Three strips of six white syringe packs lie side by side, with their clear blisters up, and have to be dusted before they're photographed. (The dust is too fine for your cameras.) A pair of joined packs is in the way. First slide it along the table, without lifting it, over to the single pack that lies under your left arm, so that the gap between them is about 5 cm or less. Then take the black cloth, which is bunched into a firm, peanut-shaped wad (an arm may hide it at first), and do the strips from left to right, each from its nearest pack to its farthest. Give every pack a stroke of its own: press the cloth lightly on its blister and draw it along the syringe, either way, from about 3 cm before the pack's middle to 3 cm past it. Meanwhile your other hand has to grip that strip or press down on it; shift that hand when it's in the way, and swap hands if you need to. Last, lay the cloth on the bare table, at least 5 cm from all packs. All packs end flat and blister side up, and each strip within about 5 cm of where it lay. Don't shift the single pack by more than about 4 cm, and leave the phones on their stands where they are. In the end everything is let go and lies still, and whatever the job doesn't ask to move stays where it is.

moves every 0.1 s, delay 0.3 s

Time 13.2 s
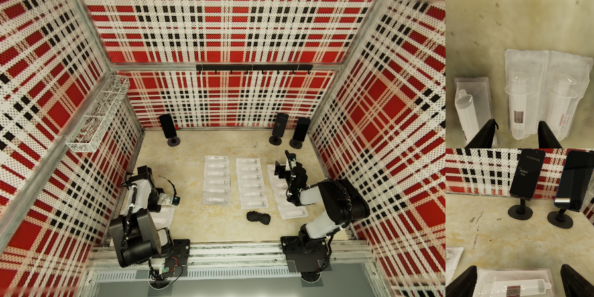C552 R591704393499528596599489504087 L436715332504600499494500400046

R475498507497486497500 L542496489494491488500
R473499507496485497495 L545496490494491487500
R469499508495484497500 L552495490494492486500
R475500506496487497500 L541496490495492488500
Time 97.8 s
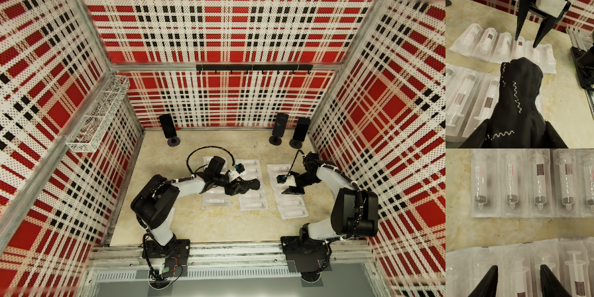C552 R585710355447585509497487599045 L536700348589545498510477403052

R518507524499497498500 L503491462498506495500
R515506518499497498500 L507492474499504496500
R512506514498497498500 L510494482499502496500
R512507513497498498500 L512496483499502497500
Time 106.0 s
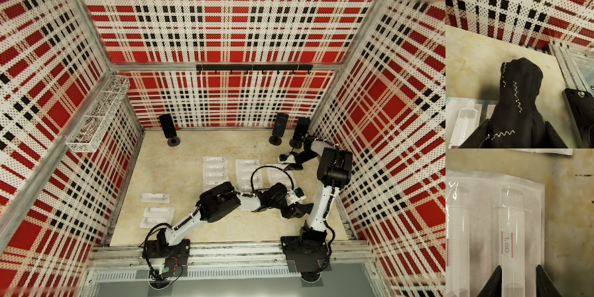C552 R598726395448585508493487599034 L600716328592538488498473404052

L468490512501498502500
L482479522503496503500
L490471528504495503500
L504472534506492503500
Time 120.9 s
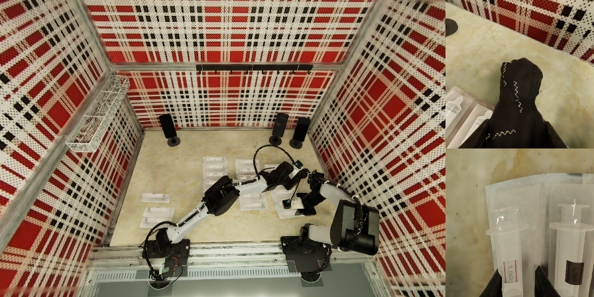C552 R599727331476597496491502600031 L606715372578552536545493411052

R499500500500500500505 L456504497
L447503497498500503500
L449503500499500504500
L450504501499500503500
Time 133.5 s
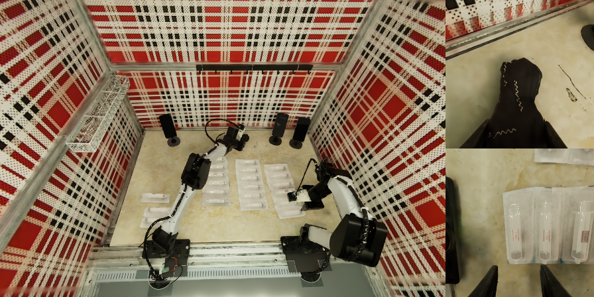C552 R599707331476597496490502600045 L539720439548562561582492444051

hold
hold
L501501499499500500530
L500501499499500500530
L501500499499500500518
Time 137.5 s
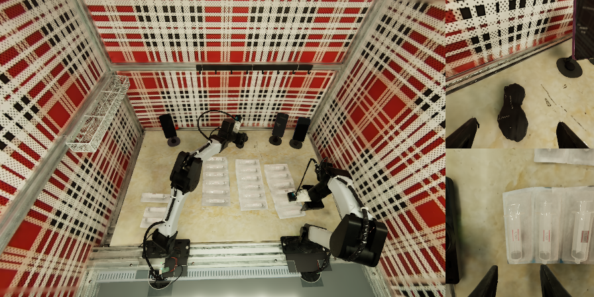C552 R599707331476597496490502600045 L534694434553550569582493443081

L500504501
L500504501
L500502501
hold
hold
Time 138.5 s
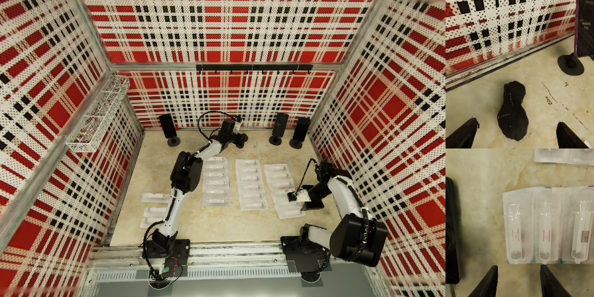C552 R599707331476597496490502600045 L534696434552551568582492443081

done
